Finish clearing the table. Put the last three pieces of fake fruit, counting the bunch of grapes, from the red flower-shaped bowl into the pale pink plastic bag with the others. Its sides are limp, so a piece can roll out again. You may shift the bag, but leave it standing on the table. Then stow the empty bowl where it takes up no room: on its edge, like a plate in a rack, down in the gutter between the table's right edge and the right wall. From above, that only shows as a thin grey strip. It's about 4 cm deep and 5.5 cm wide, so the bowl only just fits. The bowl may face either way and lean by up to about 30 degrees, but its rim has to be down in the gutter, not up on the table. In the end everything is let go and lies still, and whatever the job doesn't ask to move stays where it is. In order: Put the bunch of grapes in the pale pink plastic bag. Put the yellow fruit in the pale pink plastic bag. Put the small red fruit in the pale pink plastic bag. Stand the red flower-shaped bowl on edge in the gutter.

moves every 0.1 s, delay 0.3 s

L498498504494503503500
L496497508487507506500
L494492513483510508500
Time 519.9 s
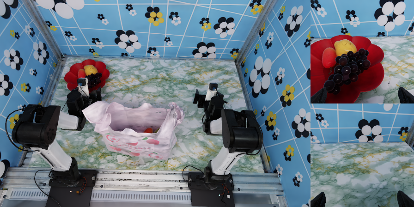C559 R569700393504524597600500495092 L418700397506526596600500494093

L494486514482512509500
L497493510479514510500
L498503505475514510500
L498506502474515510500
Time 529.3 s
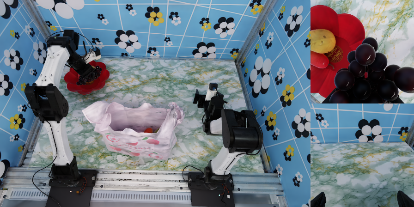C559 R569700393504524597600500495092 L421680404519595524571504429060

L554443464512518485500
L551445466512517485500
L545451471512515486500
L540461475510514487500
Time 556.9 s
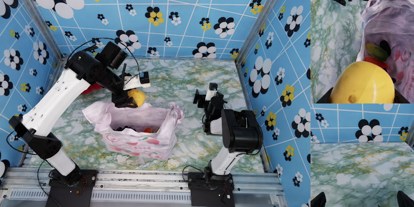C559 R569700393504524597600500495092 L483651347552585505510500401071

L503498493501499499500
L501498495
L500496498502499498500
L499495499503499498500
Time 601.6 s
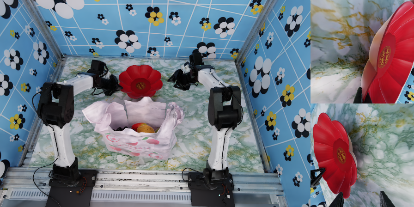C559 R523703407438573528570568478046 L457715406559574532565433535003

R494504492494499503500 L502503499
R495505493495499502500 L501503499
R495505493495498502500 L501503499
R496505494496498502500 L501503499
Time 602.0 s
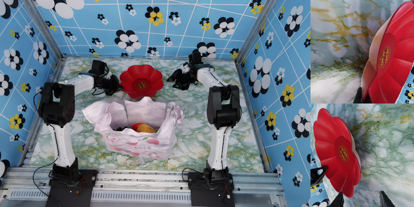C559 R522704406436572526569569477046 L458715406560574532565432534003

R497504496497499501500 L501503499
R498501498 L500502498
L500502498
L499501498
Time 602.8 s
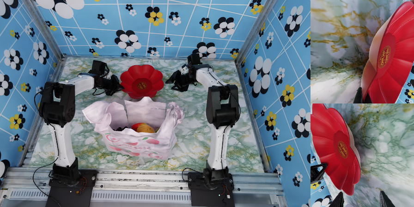C559 R521705404434572522568569474046 L458715407561573532565431533003

L499501498
L499501499
R492506504500499500500 L499501499499500500534
R482512507500498500500 L499501499499500500534
R477517509 L490490495499500500522
R475521508500498500500 L480478492
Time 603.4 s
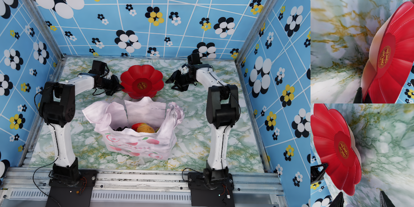C559 R520705405434572522568569475046 L458716406561573531565431533013

R482518508 L478472491
R485517511 L470461492503499500500
R487516512 L470455493505499500500
R487516511 L472457493505500500500
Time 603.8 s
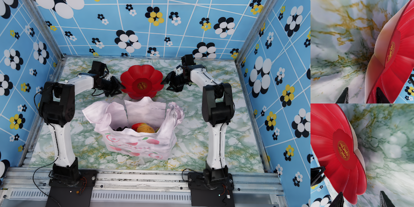C559 R513711406433572518568569476046 L455716403561574527565433536035

R491512509 L481468495504500501500
R496507508502501498500 L484472496503501501500
R500503508503501498500 L486472498504501500500
R502502507503501498500 L485468501505500500500
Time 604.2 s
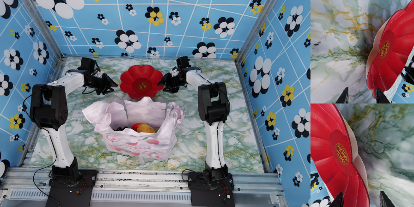C559 R508715407432572518567570476046 L447708402561574528564433537035

R502504505502501498500 L484466504506500500500
R503505504501501498500 L487466505507500500500
R502504504 L490467504507500500500
R502504503 L490469503507500500500
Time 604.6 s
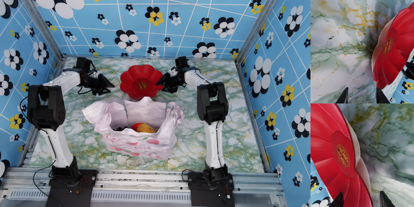C559 R508715408432571519567570477046 L443707400561575525565434538035

R501502502 L490469503507500501500
L490468505507500501500
L491470505507499501500
L494472505507499500500
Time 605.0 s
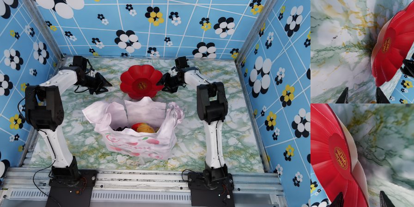C559 R508716409434572519568569476046 L441704399562575525565434538035

L495475505507499500500
L496475505507499500500
L496476505507499500500
L496476505507499501500
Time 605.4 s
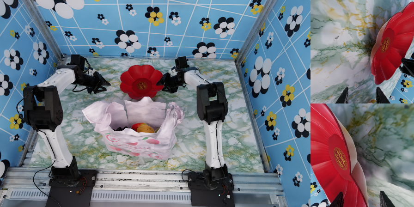C559 R508716409434572520568569476046 L440703399562575525565434537035

L496479505506499500500
L498486504504500500500
L499495503
hold
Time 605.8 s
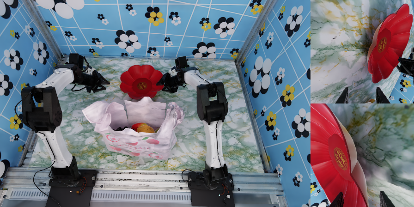C559 R508716409434572520568569477046 L439698400562573529565432535035

L500503499
L500503500
L500503500
L500503500
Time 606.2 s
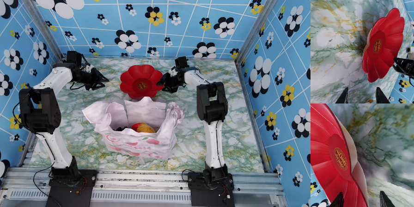C559 R508716409434572520568569477046 L439696401562573530565431533035

L500503501
L500503501
L500502501
L500503500
L500503500
L500503500
L500503500
R500499500500500500460 L500503500
R500500500500500500460 L500503500
R500500500500500500476 L500503500
hold
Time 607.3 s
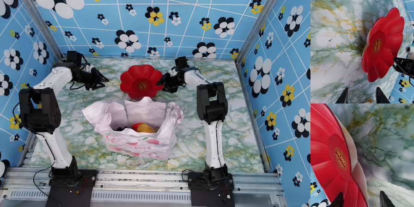C559 R508716409434572520568569477024 L439696401562573530565431533035

hold
hold
hold
hold
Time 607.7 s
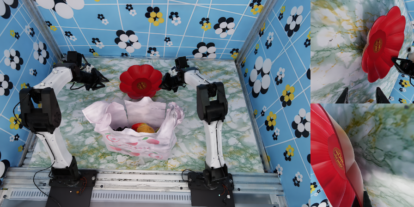C559 R508716409434572520568569476003 L439696401562573530565431534035

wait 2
R505477498501500497498
R510454496502501495498
R525442491503501488498
R538433485507501482498
R548431482509501477498
R556435481510501474498
R558444481509501472498
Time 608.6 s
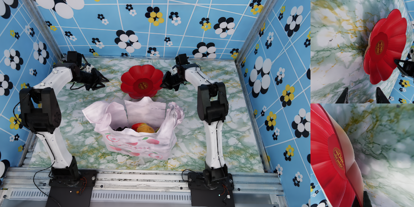C559 R512709407441579518575562475003 L439696401562573530565431534035

R560453478507502471498
R560456477506502470498
R561455477506502470498
R562452479507502470498
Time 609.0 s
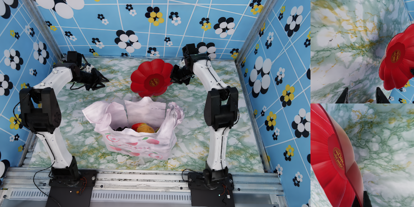C559 R527694402462589525587543478003 L439696401562573530565431534035

R563450479507503470498
R563450479507503469498
R563450479506504469498
R564451480505504469498
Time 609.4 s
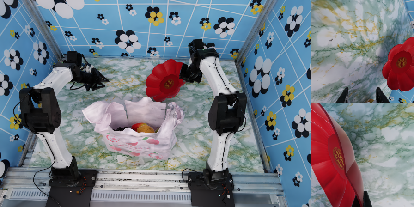C559 R543685397488595527596518477003 L439696401562573530565431534035

R565451480505504468498
R563454481504504469498
R560456480504504470498
R550461483504503475498
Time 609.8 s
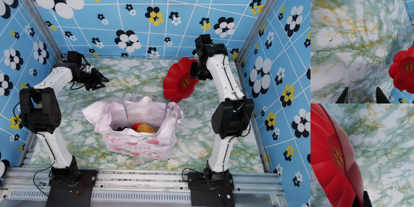C559 R559675393515594530597493476003 L439696401562573530565431534035

R550463484504504475498
R551464485504504474498
R545468486504504477498
R549471485503504475498
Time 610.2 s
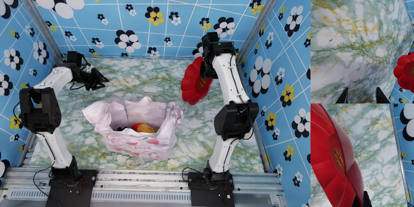C559 R572668390536589529592471474003 L439696401562573530565431534035

R551472486503504474498
R544474488504503477498
R547475489504504475498
R549475490505503473498
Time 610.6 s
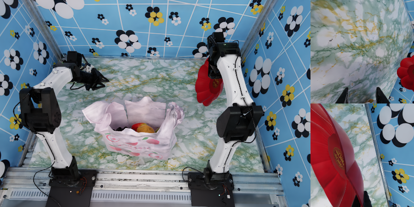C559 R584665387552581527585454474003 L439696401562573530565431534035

R542476492505503476498
R544476492506504475498
R541475494507503475498
R541477492506504476498
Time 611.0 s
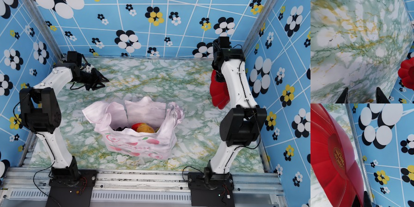C559 R596665384566571524575438477003 L439696401562573530565431534035

R532474493507504481498
R527472495508504482498
R523474494508503483498
R523476492507504484498
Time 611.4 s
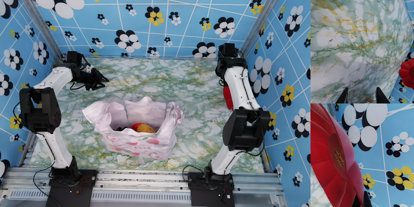C559 R606667383577560523564426478003 L439696401562573530565431534035

R523476491507505485498
R521475492507505486498
R518475491507505487498
R517475490507505488498
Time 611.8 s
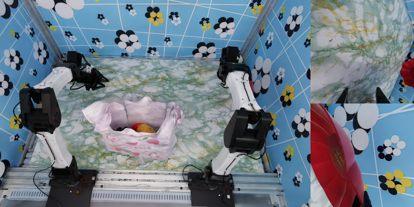C559 R610667384581552525557421480003 L439696401562573530565431534035

R517475489508505488498
R516476489508505489498
R512475489508505491498
R509474490508505492498
